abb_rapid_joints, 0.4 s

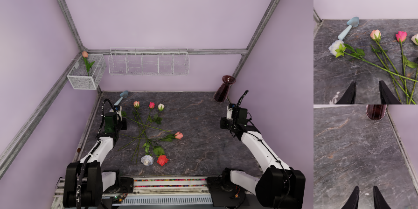R joints -6 63 42 -25 6 1, 318 -358 158, 68 -17 -71, -20 -98 5, 24. L joints 1 66 30 3 4 1, 352 297 143, 83 -5 -55, -5 -100 2, 36. Camera -154 86 866, 66 -2 -75, -1 -100 1
T_ROB_R: MoveAbsJ [-6.3,62.8,42.3,-24.7,5.7,0.8], vmax, fine, tool0;
T_ROB_R: g_MoveTo 24.3;
T_ROB_L: MoveAbsJ [0.5,65.9,30.4,2.7,3.6,0.7], vmax, fine, tool0;
T_ROB_L: g_MoveTo 36.0;

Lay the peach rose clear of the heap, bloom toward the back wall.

T_ROB_R: MoveAbsJ [-12.6,65.7,58.0,-57.5,-0.2,-2.9], vmax, fine, tool0;
T_ROB_R: g_MoveTo 24.4;
T_ROB_L: MoveAbsJ [0.3,66.7,38.7,-15.0,21.8,14.3], vmax, fine, tool0;
T_ROB_L: g_MoveTo 35.1;
